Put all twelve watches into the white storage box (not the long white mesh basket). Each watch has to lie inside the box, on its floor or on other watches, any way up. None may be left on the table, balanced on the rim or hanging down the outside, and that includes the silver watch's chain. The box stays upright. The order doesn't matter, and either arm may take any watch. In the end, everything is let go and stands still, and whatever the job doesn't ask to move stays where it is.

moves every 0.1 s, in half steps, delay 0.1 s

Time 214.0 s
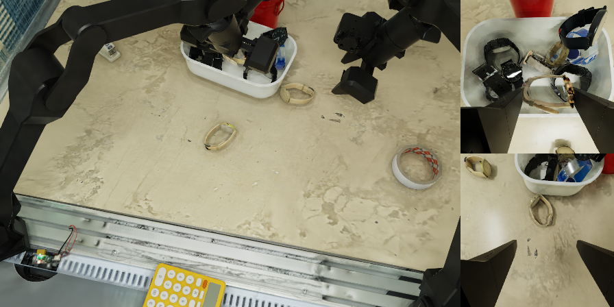C563 R555659373460590515536501593079 L502659391519590539591499458058

L500532498
L500522500
L500510500
L501504498
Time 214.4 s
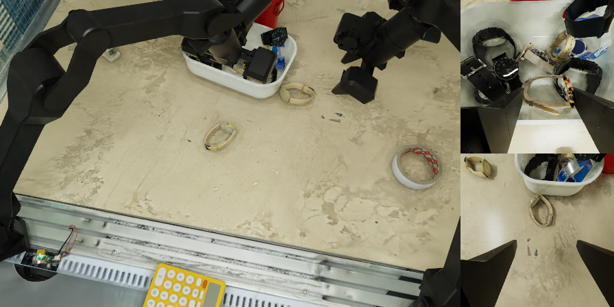C563 R555659373460590515536501593079 L502666390520590539591498458058

hold
hold
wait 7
L500500500500502500519
L498500500500500500519
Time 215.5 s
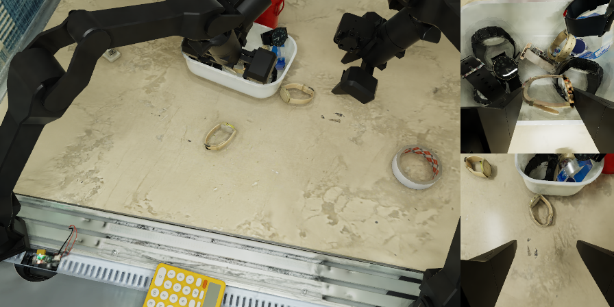C563 R555659373460590515536501593079 L502666390520590539591498458058

R485492516502506501500 L500500500500500500518
R466482530505512503500 L500498502
R449468545510526506500 L495474489
R442460552512538509500 L488450476500502500500
